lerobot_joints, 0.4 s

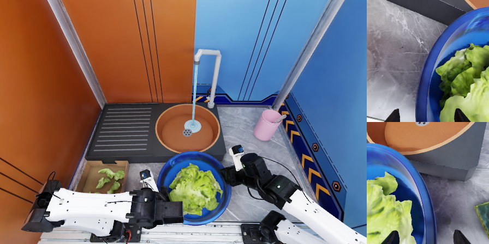R joints 37 46 35 -34 2 21, 213 -153 155, 59 40 -70, 34 -91 -23, 54. L joints -87 67 51 -72 -37 -109, 112 131 151, 61 0 -79, 31 -92 24, 54. Camera -121 31 860, 65 1 -76, 1 -100 0
{"right_j1.pos": 37.5, "right_j2.pos": 46.4, "right_j3.pos": 35.2, "right_j4.pos": -34.0, "right_j5.pos": 2.2, "right_j6.pos": 20.9, "right_grip.pos": 58, "left_j1.pos": -87.4, "left_j2.pos": 67.0, "left_j3.pos": 51.2, "left_j4.pos": -71.5, "left_j5.pos": -37.3, "left_j6.pos": -108.7, "left_grip.pos": 57}

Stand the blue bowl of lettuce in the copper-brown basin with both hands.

{"right_j1.pos": 37.8, "right_j2.pos": 49.1, "right_j3.pos": 31.6, "right_j4.pos": -27.7, "right_j5.pos": 2.2, "right_j6.pos": 20.9, "right_grip.pos": 58, "left_j1.pos": -85.2, "left_j2.pos": 67.1, "left_j3.pos": 46.7, "left_j4.pos": -65.3, "left_j5.pos": -37.4, "left_j6.pos": -106.5, "left_grip.pos": 58}
